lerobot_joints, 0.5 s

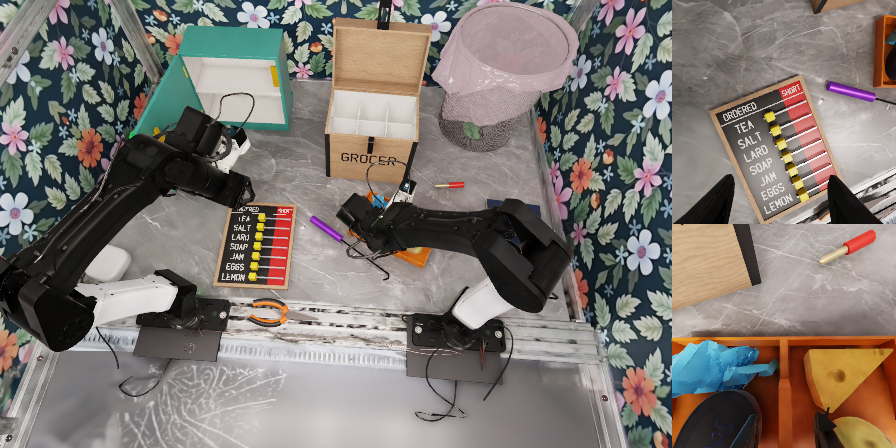R joints 54 85 40 -33 41 73, 242 -164 54, 62 -27 -74, -39 -92 1, 34. L joints -26 61 61 -64 7 -6, 215 184 191, 33 -27 -90, -38 -92 14, 62. Camera -197 -49 878, 46 3 -89, 7 -100 0
{"right_j1.pos": 53.6, "right_j2.pos": 85.4, "right_j3.pos": 40.5, "right_j4.pos": -33.1, "right_j5.pos": 40.9, "right_j6.pos": 72.7, "right_grip.pos": 36, "left_j1.pos": -25.9, "left_j2.pos": 61.3, "left_j3.pos": 61.0, "left_j4.pos": -63.8, "left_j5.pos": 6.8, "left_j6.pos": -6.4, "left_grip.pos": 66}

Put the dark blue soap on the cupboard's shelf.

{"right_j1.pos": 54.2, "right_j2.pos": 79.5, "right_j3.pos": 51.3, "right_j4.pos": -49.9, "right_j5.pos": 40.3, "right_j6.pos": 72.8, "right_grip.pos": 37, "left_j1.pos": -25.9, "left_j2.pos": 61.3, "left_j3.pos": 61.0, "left_j4.pos": -63.8, "left_j5.pos": 6.8, "left_j6.pos": -6.4, "left_grip.pos": 66}
